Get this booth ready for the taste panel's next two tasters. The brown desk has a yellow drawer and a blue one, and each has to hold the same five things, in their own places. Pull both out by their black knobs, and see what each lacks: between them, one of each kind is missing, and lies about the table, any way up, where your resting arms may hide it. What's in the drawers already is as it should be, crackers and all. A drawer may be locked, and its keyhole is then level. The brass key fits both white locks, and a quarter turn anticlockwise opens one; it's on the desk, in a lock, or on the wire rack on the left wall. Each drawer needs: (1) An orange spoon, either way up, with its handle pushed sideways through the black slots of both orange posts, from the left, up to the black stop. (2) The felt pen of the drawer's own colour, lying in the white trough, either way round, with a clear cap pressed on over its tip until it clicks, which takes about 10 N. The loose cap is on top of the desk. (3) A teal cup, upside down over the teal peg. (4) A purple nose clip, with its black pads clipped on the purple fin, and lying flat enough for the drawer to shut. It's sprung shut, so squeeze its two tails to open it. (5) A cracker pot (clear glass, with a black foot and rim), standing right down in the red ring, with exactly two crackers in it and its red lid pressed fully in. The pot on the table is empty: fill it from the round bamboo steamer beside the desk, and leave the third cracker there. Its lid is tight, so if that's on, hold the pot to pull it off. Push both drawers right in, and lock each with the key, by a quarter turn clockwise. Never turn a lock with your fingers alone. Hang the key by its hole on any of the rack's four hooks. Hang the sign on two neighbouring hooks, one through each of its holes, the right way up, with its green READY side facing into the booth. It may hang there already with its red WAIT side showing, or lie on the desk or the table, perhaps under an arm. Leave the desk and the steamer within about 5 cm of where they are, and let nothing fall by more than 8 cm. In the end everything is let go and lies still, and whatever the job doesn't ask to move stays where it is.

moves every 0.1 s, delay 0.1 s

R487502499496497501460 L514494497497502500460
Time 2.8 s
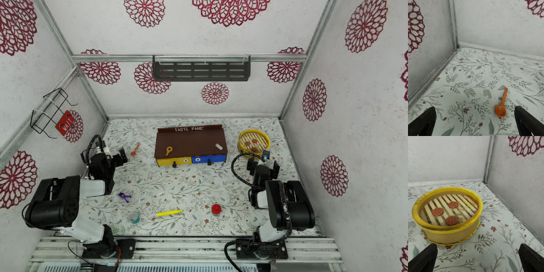C551 R571697376535524591594491466093 L382695385474530592596495529093

R473503499493494502460 L527489494494503500460
R474501499494495502470 L526486495495503500470
R472499500493495502489 L528483494495502500490
R472501500491496502494 L528486494492501499495
R465499501490495503500 L536485492491502499500
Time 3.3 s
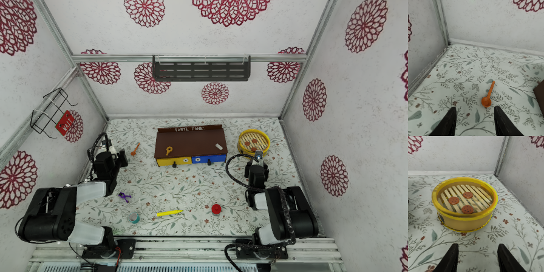C551 R561700375526533591596489476044 L392693383479536591597497523044

R475497501493497503500 L526485494493501499500
R476500500492498503500 L523490492492500500500
R474502499490497503500 L526495490490500500500
R464500499490495503500 L536493489490502500500
R475496501493497503500 L526490493493501500500
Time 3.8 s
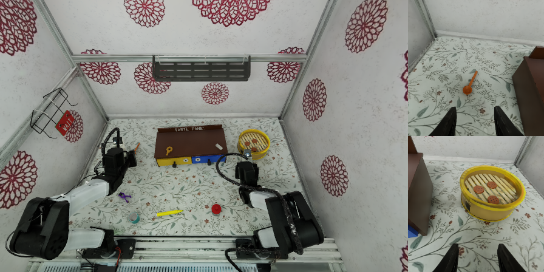C551 R548702375516546588599489488044 L407690380486546588599499517044

R475497500493498503500 L524491492493499500500
R473499499491497503500 L526494491492499500500
R463497499490495503500 L535494489491501500500
R473496500493497503500 L526494492493500500500
R473501499491497503500 L523499492492499501500
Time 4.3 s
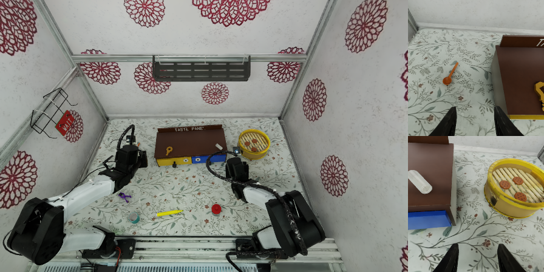C551 R535701375506555583600491499044 L422687377492554584600499510044

R470507497489496502500 L526505491490499501500
R461506497487493503500 L536506489489501501500
R469502498491495503500 L525503492492500501500
R470502498490495503500 L522506492492499501500
R467504497489494503500 L524511491492499502500
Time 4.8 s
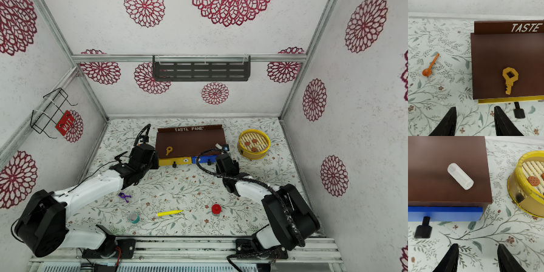C551 R523703374499564577599493507044 L435689374497563578600499504044

R458504497487492504500 L532514491491501502500
R468502497490494503500 L525510492493501501500
R473502496491495503500 L520513494494500501500
R478503495491496502500 L519515495494499501500
R476503496492496502500 L523519495494500501500
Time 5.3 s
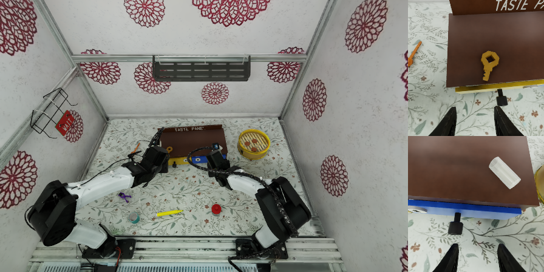C551 R512704374491573568599496517044 L446694371500570571600500500044

R476501498493496503500 L522517495494501501500
R483500498495498502500 L513509497497499501500
R490499499496499502500 L511505499498499500500
R494498499 L511505499498499500500
R495497500 L511507499497500500500
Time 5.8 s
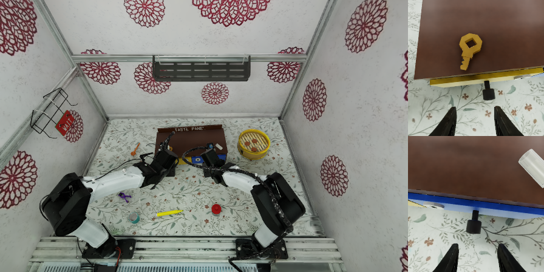C551 R506706373488577563598499521044 L453701369501574567600501498044

R495496502 L510507498
R495496502 L509505498
R496496502 L509504498498501500500
R498499500 L509504499
L510504500
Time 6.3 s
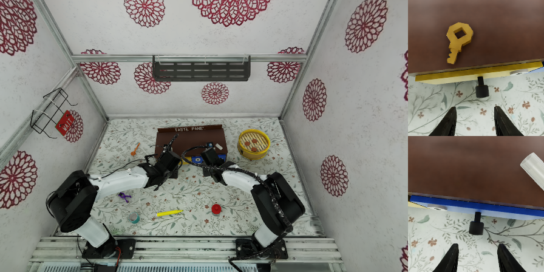C551 R506705373487577562598500521044 L456704368501576565600501498044

L510503500498500500500
L508500501
L506498502
L503498500
L502500499
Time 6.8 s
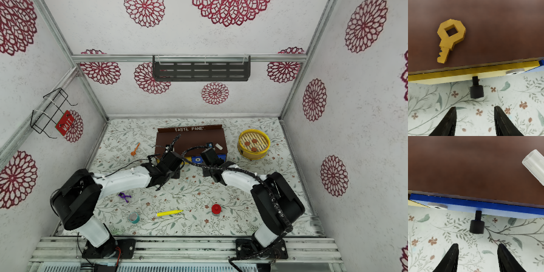C551 R505705373487578562598500521044 L458705368501576565600501497044

L502500499
hold
hold
hold
hold
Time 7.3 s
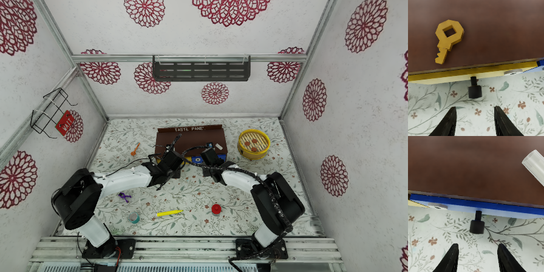C551 R505705373487578562598500521044 L458705368501577564600501498044

hold
hold
hold
R498506506 L501506506
R497512512 L500513512
R496516516502500500500 L500517516
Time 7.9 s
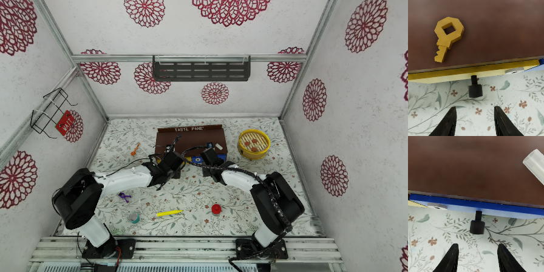C551 R505706373487578561598500521044 L459706368500578563600502497044

R497515518 L501516518
R497509518503500501500 L500511519503500498500
R498506518504500502500 L501507519504501498500
R500501515504500502500 L501502514504501498500
R501499511503500502500 L501498511503501498500
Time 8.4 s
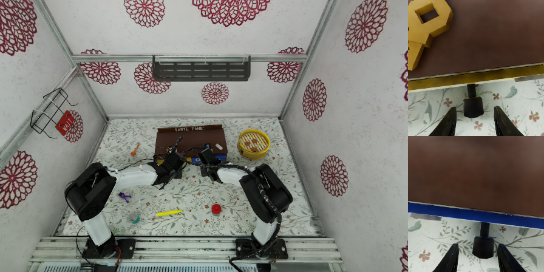C551 R503713377487579561598500521044 L459714372500578562600502497044

R502497507502500501464 L500497508503500498464
R502498506502500501465 L498497507502500499464
R502498506502500501483 L498497506502500499482
R498498504502499502488 L502497506502501498489
R499498505502499502488 L502497506502501498489
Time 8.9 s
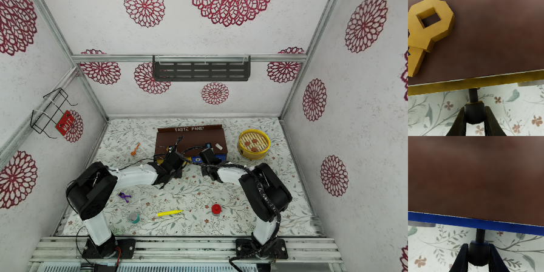C551 R504713378488578562598499520021 L459714372499578563600503498020

R499498504502499502488 L502497505502501498489
R500498491 L504497492502501498490
R501498478 L505497479502501498490
R503499463 L506498465
R505499451 L504498452
R505499457 L504498457
R505499457 L504498456
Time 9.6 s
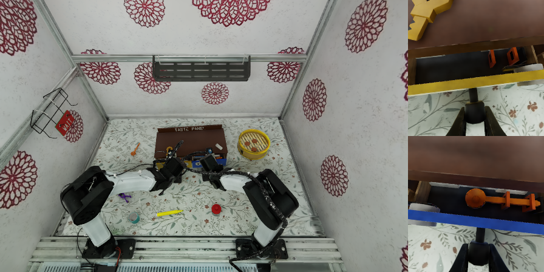C551 R505713370486576564598501520021 L459714365500577564600501498020

R505499454 L504498454
R505499457 L503498458
R505499457 L503498457
R505499460 L503498460
R505499459 L503498459
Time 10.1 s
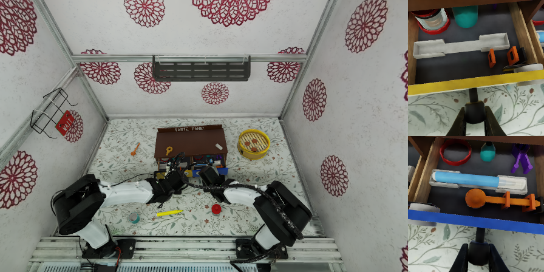C551 R506713357486576564598501520021 L460714352500576564600501498020

R504499468 L502498468
R503499473498500498490 L502497473
R503499475 L502497475
R503499474 L502497475
R503499476 L502497477
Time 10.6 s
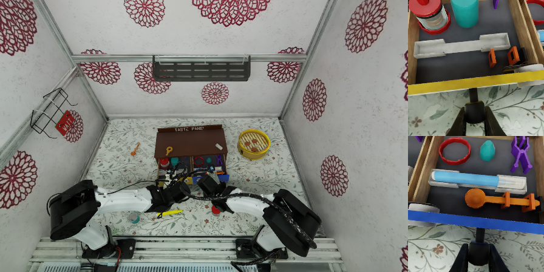C551 R506713349487576563598500519021 L461714343500577564600502498020

R502499479 L501497480
R502499480 L501497481
R502499480 L501497482
R502499480 L501497481
R502499481 L501497482
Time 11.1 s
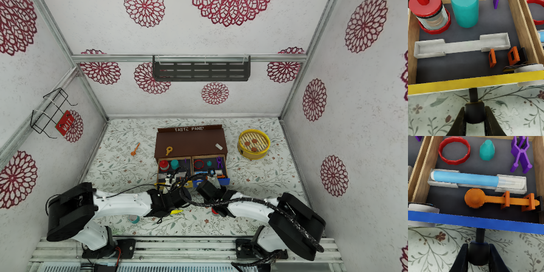C551 R507713344488577563598500519021 L461714339499577564600502499020

R502499485 L501497485
R501499487 L501497489
R501499489 L501497490
R501499489 L501497491
R501499490 L501497491
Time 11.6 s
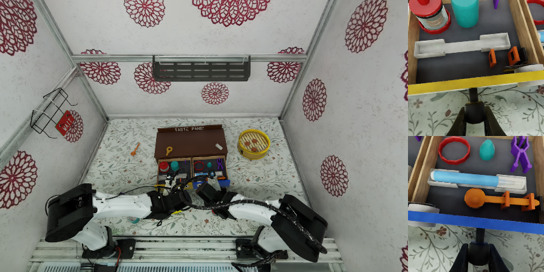C551 R507713343488577563598500519021 L462714337499577564600502499020

R501499490 L500497493
R501499492 L500497496
R501499495 L500497498
R501499497 L500498499
hold
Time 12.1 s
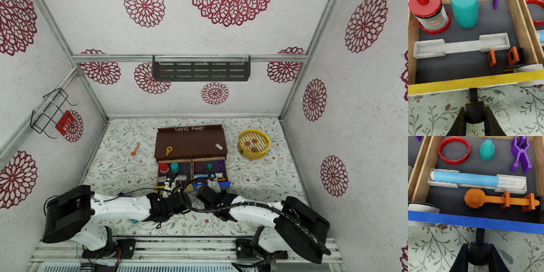C551 R507713340488577563598500519021 L462714335500577564600501498020

hold
hold
hold
R500500500500499499519 L500499501500500500520
R500501500500499499519 L500499501500500500520
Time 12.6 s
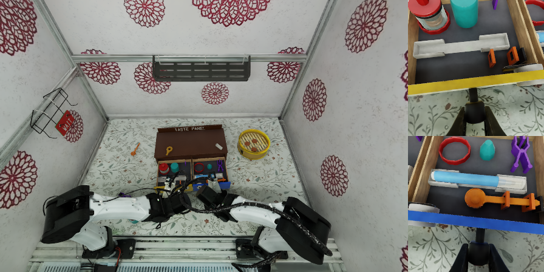C551 R507713340487577562598500520023 L462713335501577564600501498023

R501501501500500500514 L499499501500500500515
R506504503500503498500 L493504502499498504500
R507505503500504498500 L491506502499498505500
R507505502500504498500 L491506502499498505500
R508493497500503498500 L493492495499499504500
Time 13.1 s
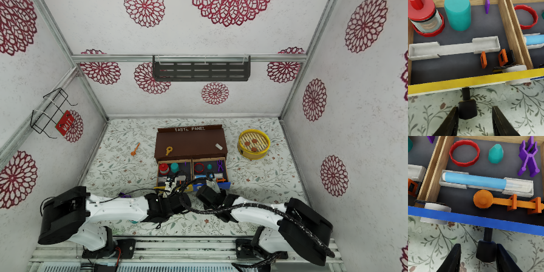C551 R505712339483577562597502524038 L464712334505576565600497496040

R509480492500503498500 L494478488499499504500
R510468487500503498500 L487463496498499502500
R507459486501503499500 L480453506498500500500
R506469491501503499500 L471461518496500501500
R509484495500504497500 L466475525493502503500
